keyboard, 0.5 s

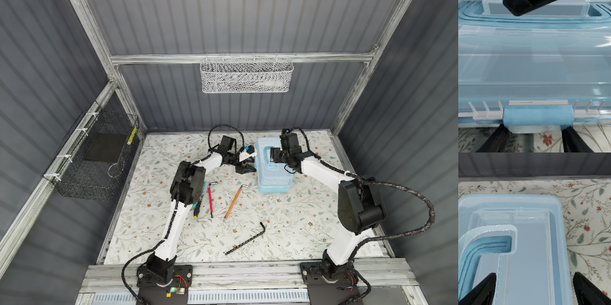R 235 749 604, -1 69 72, 100 1 1, 76. L 111 833 592, 90 43 -3, -1 -4 -100, 52. Camera 884, -1 77 63, 100 2 0

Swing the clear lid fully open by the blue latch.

R> x6 L> d1 s1 x11
